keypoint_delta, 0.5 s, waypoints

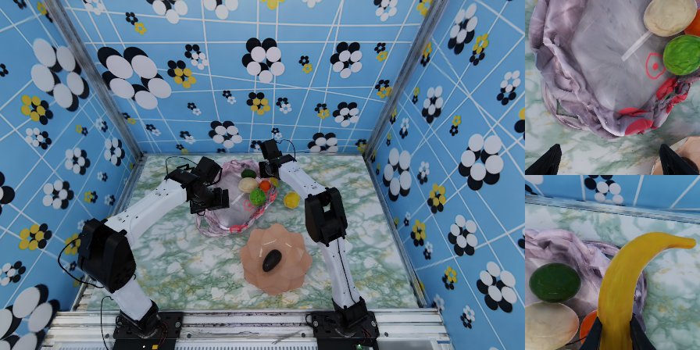R 31 787 678, -9 78 61, 99 1 14, 21. L -172 741 466, 14 95 29, 98 -17 9, 89. Camera 888, 0 77 64, 100 0 0

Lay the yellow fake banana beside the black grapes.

R569494539570497513528496494 L567509547506491518509509476
